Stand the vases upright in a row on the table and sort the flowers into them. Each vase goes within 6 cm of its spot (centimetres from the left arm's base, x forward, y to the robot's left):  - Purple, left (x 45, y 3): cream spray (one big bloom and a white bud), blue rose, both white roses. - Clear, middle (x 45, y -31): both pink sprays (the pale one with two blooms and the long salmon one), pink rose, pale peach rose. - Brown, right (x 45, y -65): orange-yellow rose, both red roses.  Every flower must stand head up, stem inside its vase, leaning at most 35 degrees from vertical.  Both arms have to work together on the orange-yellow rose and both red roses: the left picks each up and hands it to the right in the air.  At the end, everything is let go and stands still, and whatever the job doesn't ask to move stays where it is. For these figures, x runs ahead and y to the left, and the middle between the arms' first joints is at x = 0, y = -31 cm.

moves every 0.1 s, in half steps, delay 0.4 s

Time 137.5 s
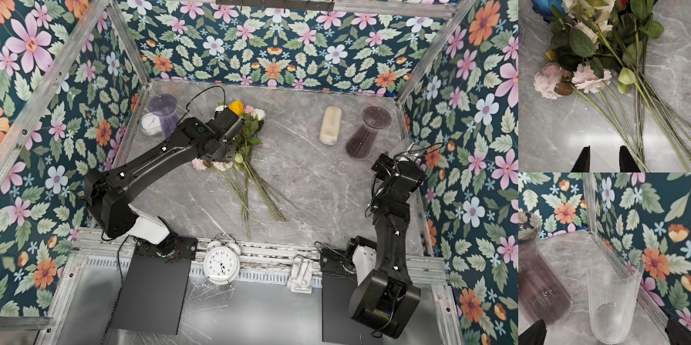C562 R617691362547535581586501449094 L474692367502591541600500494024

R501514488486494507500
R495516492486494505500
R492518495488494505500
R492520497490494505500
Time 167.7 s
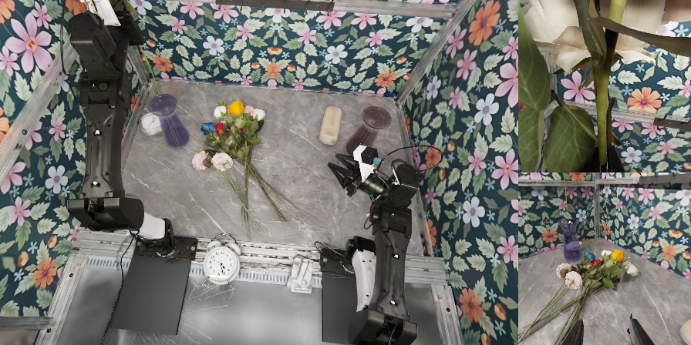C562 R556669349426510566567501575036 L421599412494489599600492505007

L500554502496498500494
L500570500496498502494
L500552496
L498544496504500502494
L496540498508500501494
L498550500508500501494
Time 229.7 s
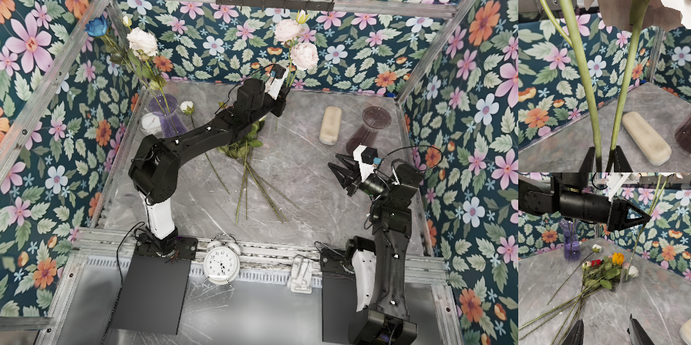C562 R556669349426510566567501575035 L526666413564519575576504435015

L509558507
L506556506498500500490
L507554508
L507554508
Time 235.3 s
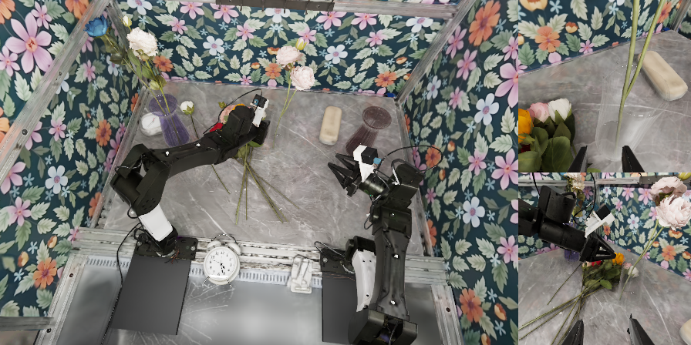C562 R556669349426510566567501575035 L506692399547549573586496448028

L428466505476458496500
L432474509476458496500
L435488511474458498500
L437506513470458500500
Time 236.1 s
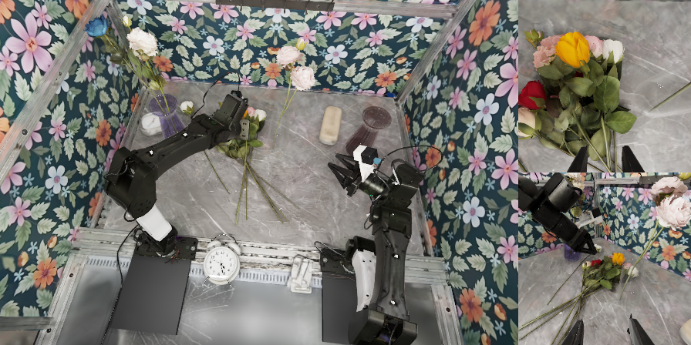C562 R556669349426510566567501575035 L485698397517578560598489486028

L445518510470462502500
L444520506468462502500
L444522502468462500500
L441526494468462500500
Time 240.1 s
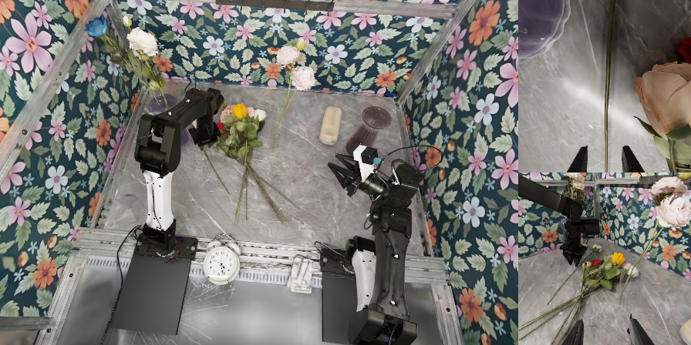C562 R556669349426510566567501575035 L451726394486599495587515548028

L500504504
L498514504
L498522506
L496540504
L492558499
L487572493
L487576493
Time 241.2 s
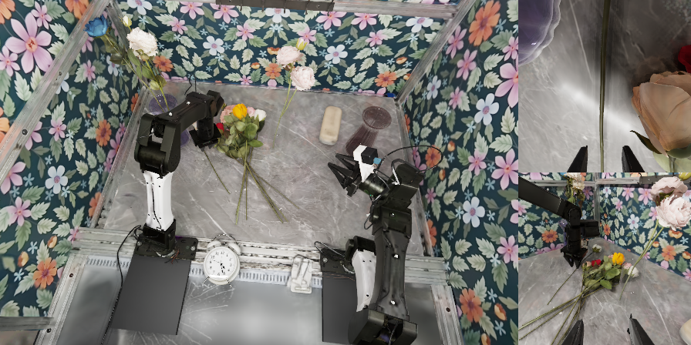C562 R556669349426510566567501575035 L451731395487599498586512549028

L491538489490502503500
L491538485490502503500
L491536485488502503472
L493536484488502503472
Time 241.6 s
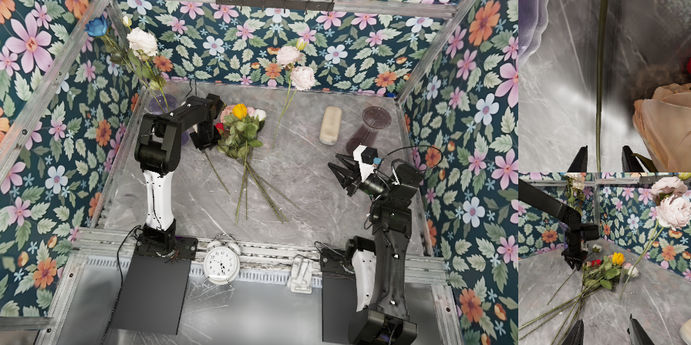C562 R556669349426510566567501575035 L451734396488599500586511549028

L493530486490502503489
L495520490494502502500
L497512492
L497512492
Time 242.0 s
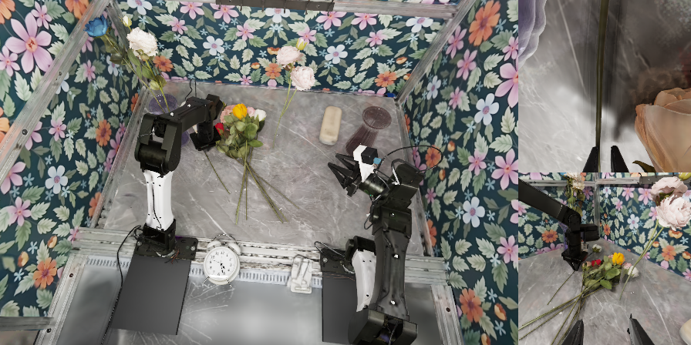C562 R556669349426510566567501575035 L451736396487599498586512549000

L500498494
L500486494
L504452498498500502500
L508418499502500504500
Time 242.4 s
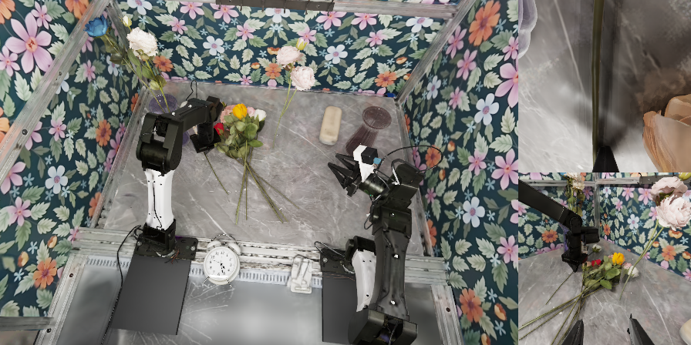C562 R556669349426510566567501575035 L450737395487599497587513548000

L515374507515502509500
L519344511525504514500
L521320509533504518500
L516356505529502514500
L508362501529500514500
L502390496521498515500
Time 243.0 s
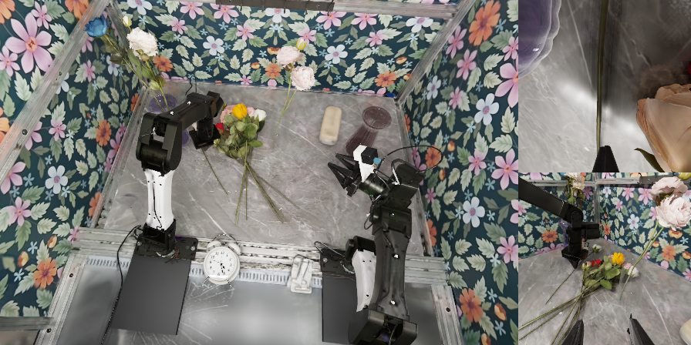C562 R556669349426510566567501575035 L451727397483599499587515547000

L502396500521498513500
L506416498519498509500
L502438494514498505500
L500452494512496501500
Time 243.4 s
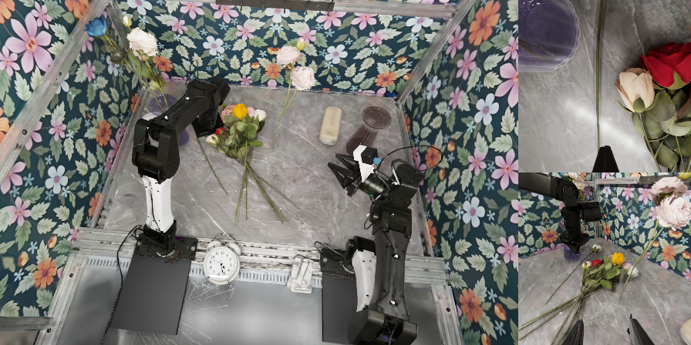C562 R556669349426510566567501575035 L454708399476596513587516546000

L502456498512498499500
L504456498512498499500
L504456500512498497500
L504460500512498497500
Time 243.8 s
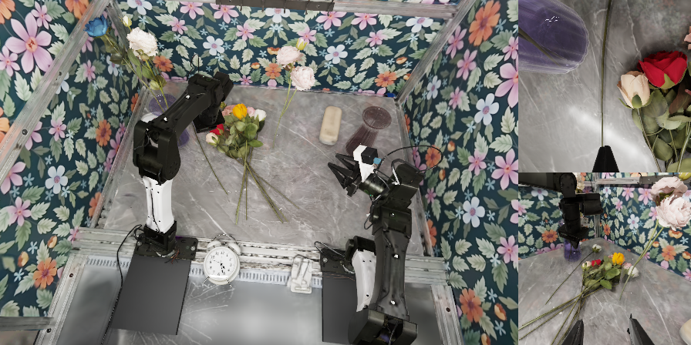C562 R556669349426510566567501575035 L454705399473595515587518547000

L504472502508500497500
L502490502
hold
L502508500
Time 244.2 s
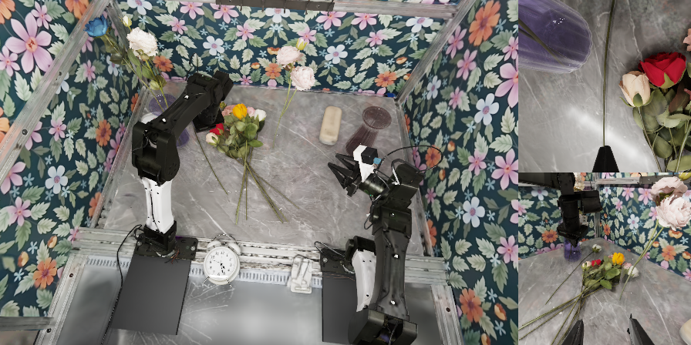C562 R556669349426510566567501575035 L454700398473595518586516548000

L502508502
L502508502
L500508502
L500508502
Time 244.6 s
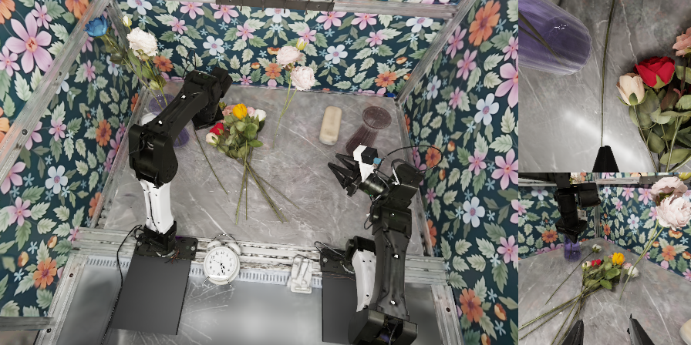C562 R556669349426510566567501575035 L454698398473594520586514548000

L500508502
L500506502
L500506502
L500506502
L500506500
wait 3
L498518498498500496521
L494534494493498492521
L489562489487500487515
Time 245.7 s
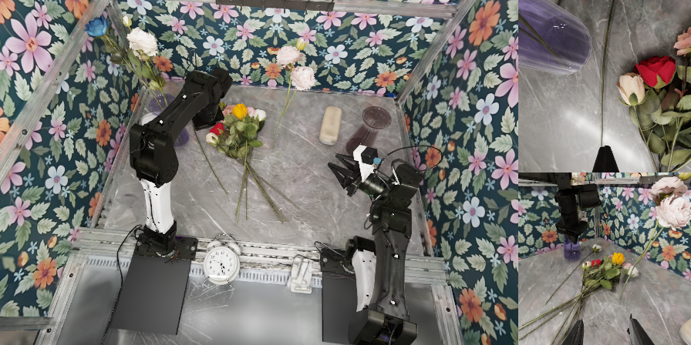C562 R556669349426510566567501575035 L454699398473594519586515548000

L485580485483500481500
L485588485482498475500
L491580491486500475500
L500568496490502479500
L506558498493502480500
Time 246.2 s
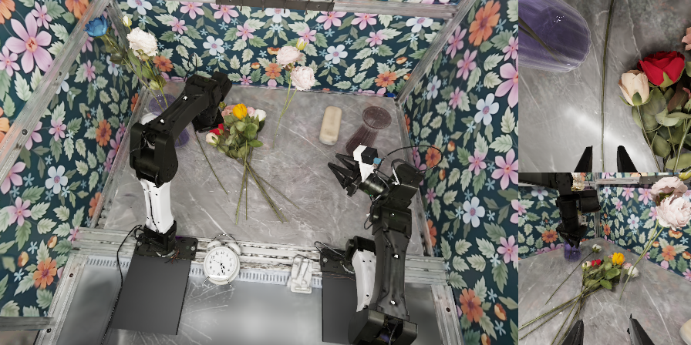C562 R556669349426510566567501575035 L452707397475596514586516548021

L506552498493502484500
L504548496493502486500
L500540494493500488500
L502528494495500490500
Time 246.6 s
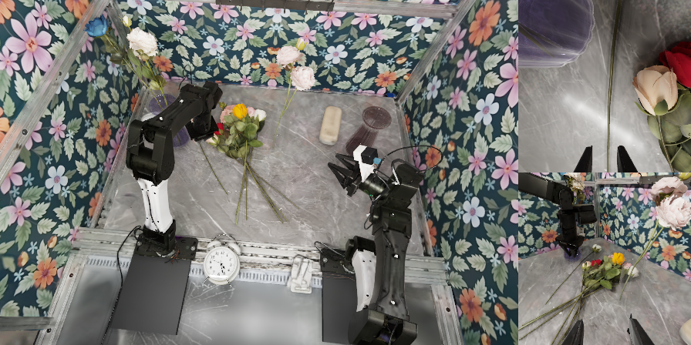C562 R556669349426510566567501575035 L450717395483598507587512548021

L502524494495500492500
L501526492496500494500
L499530490496500494500
L497534488494500494500
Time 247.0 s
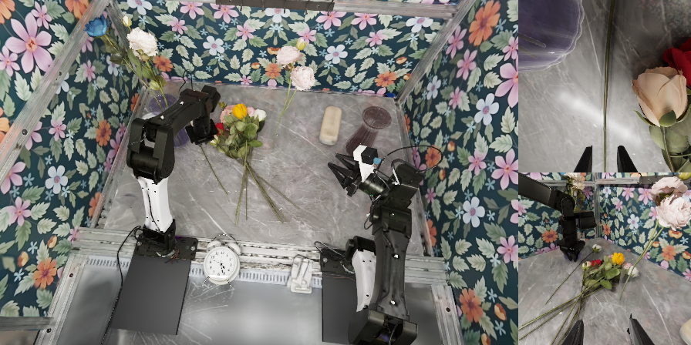C562 R556669349426510566567501575035 L450722395487599505588509547021

L497532490496500494500
L499524492496500494500
L499518492496500494500
L500512494496500494500
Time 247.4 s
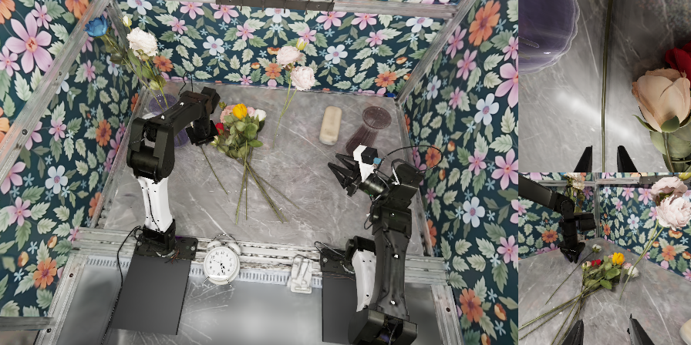C562 R556669349426510566567501575035 L450724395488599505588509547021

L499512492496500496500
L499512492496498496500
L499512492
L499510492
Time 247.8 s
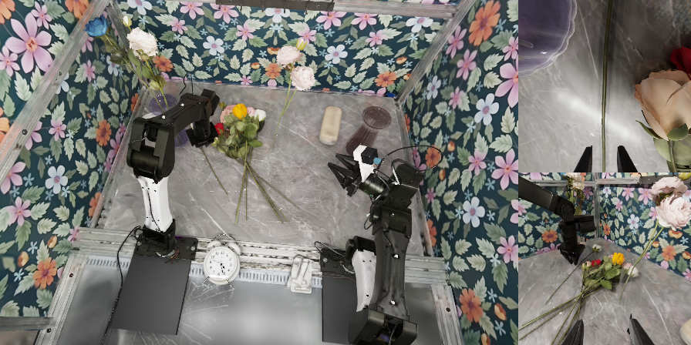C562 R556669349426510566567501575035 L450726395488599505588508547021

L499508492
L500504496
hold
hold
hold
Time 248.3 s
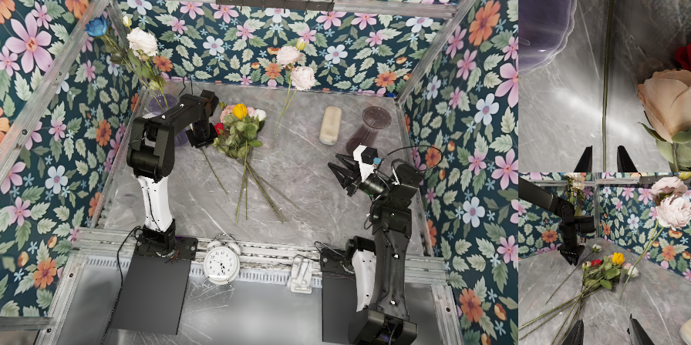C562 R556669349426510566567501575035 L449727394490599503588508547021

L500504500
L500510500
L500516502
L500514502
L500514504
L498514504
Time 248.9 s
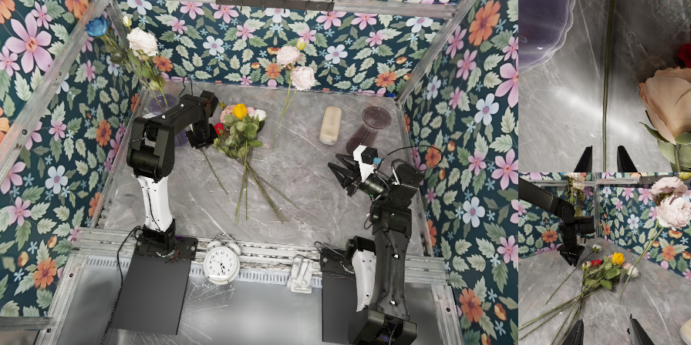C562 R556669349426510566567501575035 L450728394490599503588507547021

L498516504
L498520502
L500514502
L500512504
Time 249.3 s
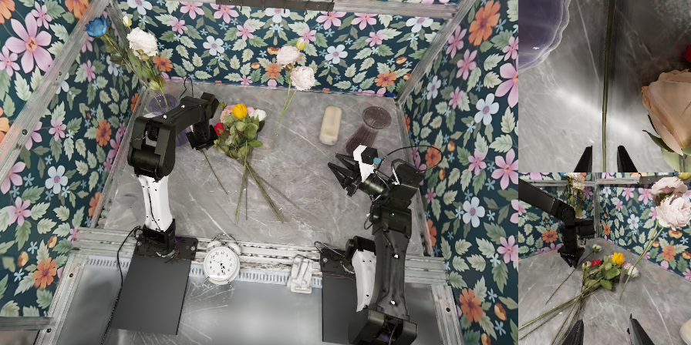C562 R556669349426510566567501575035 L450730394490599503588507547021

L500514504
L500514504
L500518500
L500518502
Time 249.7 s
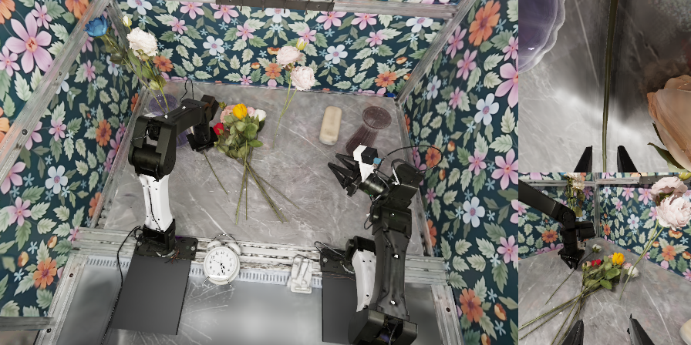C562 R556669349426510566567501575035 L449733394490599503588508547021

L498512502
L498512504
L498514502
L500512502
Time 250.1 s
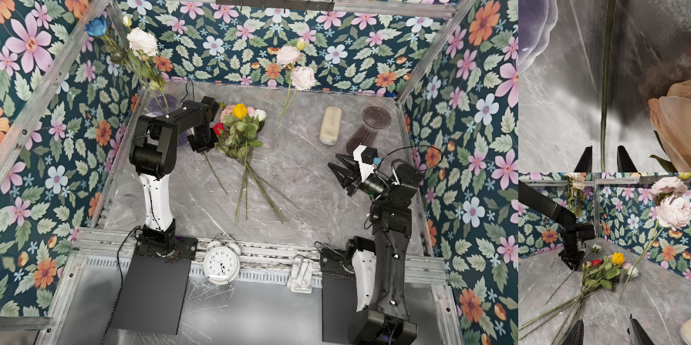C562 R556669349426510566567501575035 L449735394490599503588508547021

L500514500
L500500500
hold
L500498500
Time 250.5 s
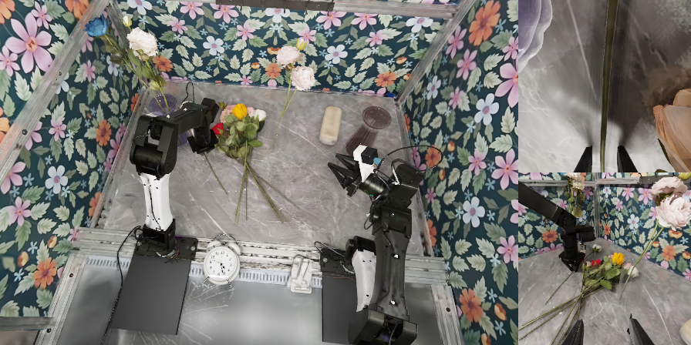C562 R556669349426510566567501575035 L449737394490599503588507548021

L500496500
L500494500
L500492500
L500490500
L500488498
L500488498
L500488498500500500479
L500490500500500500479
L500490498500500500493
L500490500
L500490500
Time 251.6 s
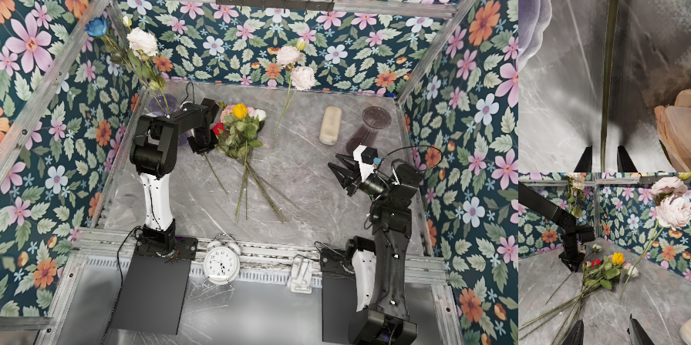C562 R556669349426510566567501575035 L449737394490599503588507548007

L500490500
L500478500
L502466502
L506432504504500502497
L511402509510500501497
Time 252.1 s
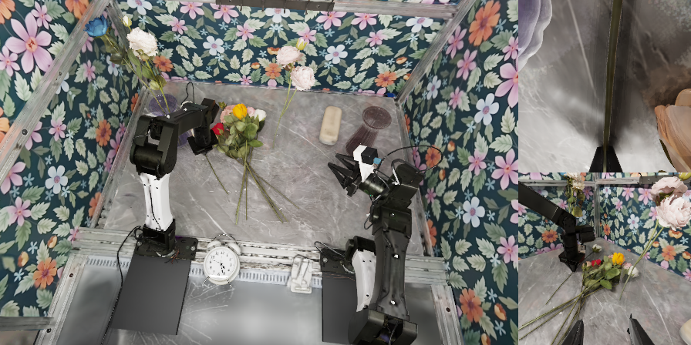C562 R556669349426510566567501575035 L449737394490599503588508548004

L517366513521502507497
L519348513527502512497
L523344506531502518497
L520346505532500520497
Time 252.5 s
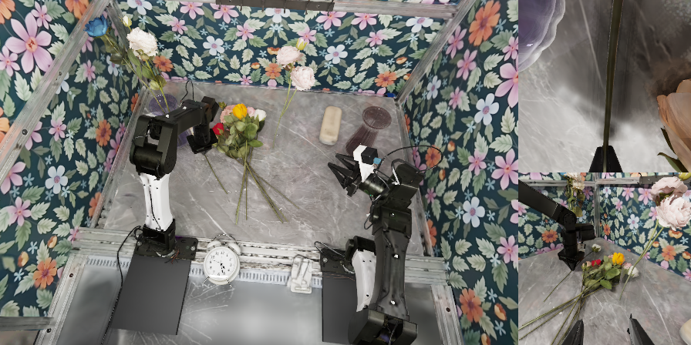C562 R556669349426510566567501575035 L449731394489599501588509548004

L508380501526498520497
L500408502521496519497
L492450501513496515497
L492472503511496509497
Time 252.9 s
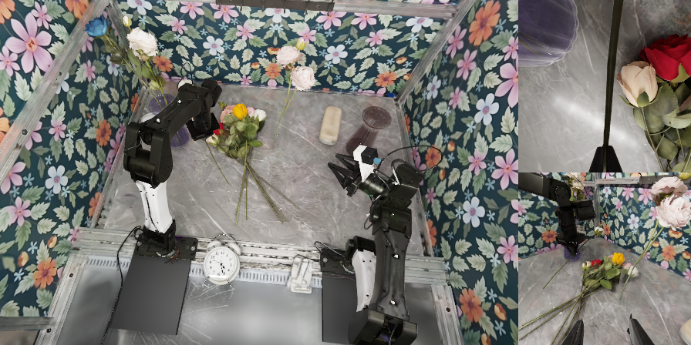C562 R556669349426510566567501575035 L454707396486598515589505546004

L494482506510498505497
L499482510512498503497
L501482512512498503497
L501482512512498503497
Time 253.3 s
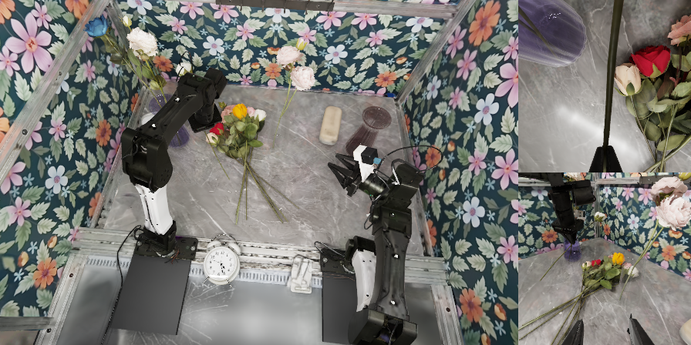C562 R556669349426510566567501575035 L454698395481596519588508547004

L503486512510498503497
L503488510508500501497
L503494508
L503494508
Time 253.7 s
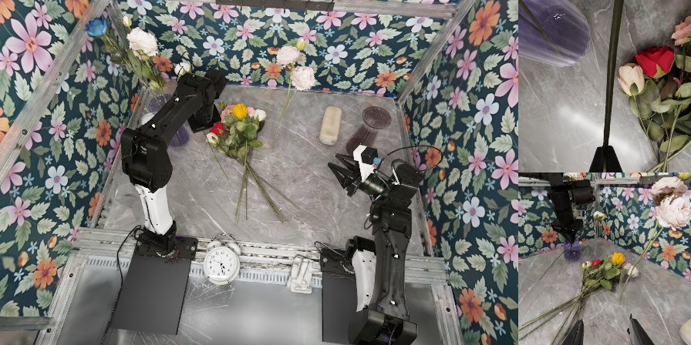C562 R556669349426510566567501575035 L453697395479596521588509547004

L502496506
L502498504
hold
hold
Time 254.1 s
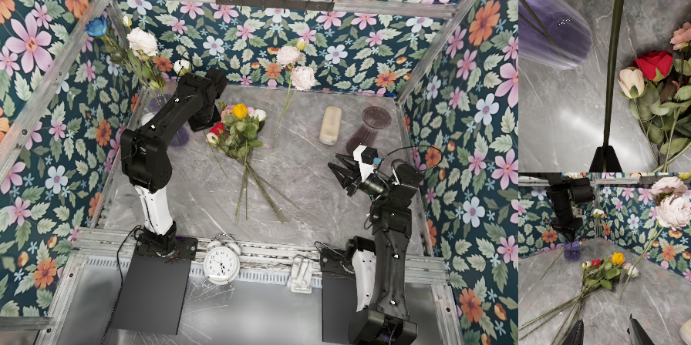C562 R556669349426510566567501575035 L453696396478595522587509548004

hold
hold
L502496504504502502497
L504490506510504503497
